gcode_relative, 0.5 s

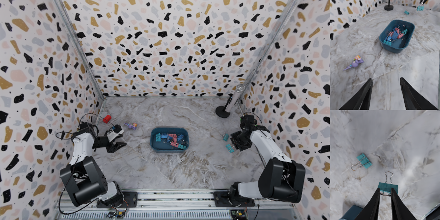R 267 -361 98, 20 -7 -98, -93 -33 -17, 20. L 265 296 153, 39 -70 -59, -87 -49 0, 59. Camera -123 74 891, 64 -2 -77, -1 -100 2

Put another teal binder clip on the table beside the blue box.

T1 G91 G1 X-0.2 Y1.9 Z-30.2 A0.2 B-0.2 C0.5 S0.0
T2 G91 G1 X0.0 Y0.0 Z0.0 A0.0 B0.0 C0.0 S60.0
